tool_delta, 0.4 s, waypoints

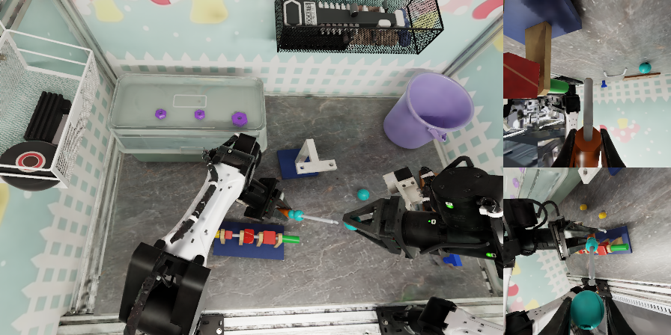R 225 454 91, -61 75 24, 68 65 -33, 30. L 122 604 144, 77 58 -28, 39 -8 92, 18. Camera 750, 6 91 40, 100 -7 0

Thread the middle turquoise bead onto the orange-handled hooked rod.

R496503505499497499470 L500500500500500500482
